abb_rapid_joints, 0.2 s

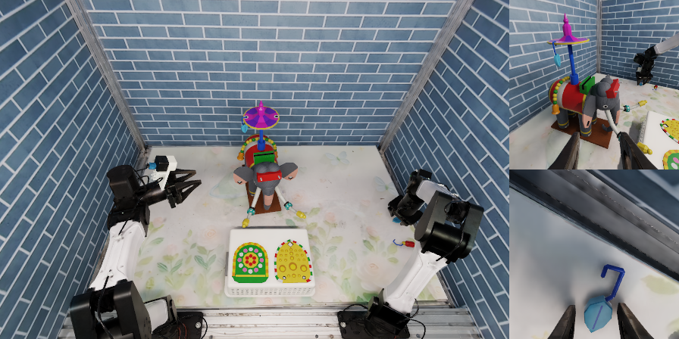R joints -28 117 81 -46 5 30, 353 -514 14, 8 -14 -99, -86 -51 0, 39. L joints 16 70 48 10 75 12, 327 227 302, 49 -87 -6, -87 -49 0, 39. Camera -123 63 882, 64 -2 -77, -1 -100 1
T_ROB_R: MoveAbsJ [-27.8,117.5,81.1,-45.8,4.9,29.8], vmax, fine, tool0;
T_ROB_R: g_MoveTo 39.0;
T_ROB_L: MoveAbsJ [15.7,70.4,48.1,9.9,75.4,11.8], vmax, fine, tool0;
T_ROB_L: g_MoveTo 38.9;

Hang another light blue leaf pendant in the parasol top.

T_ROB_R: MoveAbsJ [-28.0,117.4,81.0,-45.4,4.6,29.7], vmax, fine, tool0;
T_ROB_R: g_MoveTo 39.8;
T_ROB_L: g_MoveTo 39.3;
